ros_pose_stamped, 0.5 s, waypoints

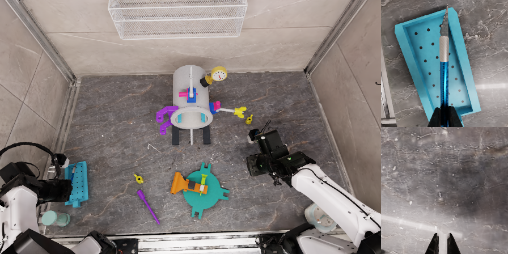R 270 -211 69, 33 11 -94, 21 -98 -4, 10. L 199 453 64, 25 -3 -97, -5 -100 1, 7. Camera 33 30 838, 45 -2 -89, -4 -100 0
right_pose: {position: {x: 0.2700, y: -0.2108, z: 0.0688}, orientation: {x: -0.979, y: -0.101, z: -0.175, w: 0.040}}
right_gripper: {position: 0.0104}
left_pose: {position: {x: 0.1991, y: 0.4527, z: 0.0643}, orientation: {x: 0.992, y: -0.026, z: 0.126, w: 0.010}}
left_gripper: {position: 0.0066}

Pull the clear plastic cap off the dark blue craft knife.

right_pose: {position: {x: 0.2769, y: -0.2759, z: 0.0618}, orientation: {x: -0.970, y: -0.236, z: -0.060, w: -0.011}}
right_gripper: {position: 0.0000}
left_pose: {position: {x: 0.2011, y: 0.4561, z: 0.0620}, orientation: {x: 0.992, y: -0.023, z: 0.126, w: 0.003}}
left_gripper: {position: 0.0000}
